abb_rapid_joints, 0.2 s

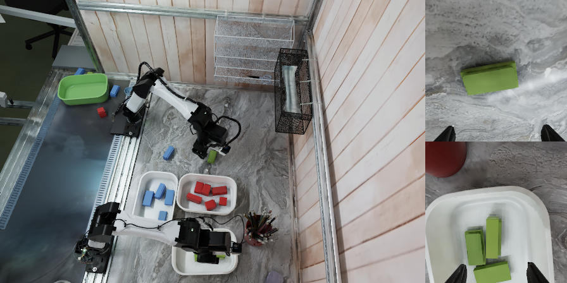R joints -1 112 93 -51 -1 1, 451 -308 120, 34 2 -94, -1 -100 -2, 55. L joints -25 119 95 -62 0 -5, 373 131 67, 6 -2 -100, -35 -94 0, 78. Camera 451 -510 1233, -4 51 -86, 100 8 0
T_ROB_R: MoveAbsJ [-0.6,111.8,92.9,-51.2,-1.3,0.6], vmax, fine, tool0;
T_ROB_R: g_MoveTo 55.1;
T_ROB_L: MoveAbsJ [-25.3,119.0,94.8,-62.4,-0.2,-4.6], vmax, fine, tool0;
T_ROB_L: g_MoveTo 77.7;

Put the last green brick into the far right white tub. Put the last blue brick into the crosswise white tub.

T_ROB_R: MoveAbsJ [0.5,105.1,94.4,-51.1,-4.7,-5.0], vmax, fine, tool0;
T_ROB_R: g_MoveTo 55.6;
T_ROB_L: MoveAbsJ [-26.5,112.4,89.0,-60.8,-0.5,5.9], vmax, fine, tool0;
T_ROB_L: g_MoveTo 77.9;
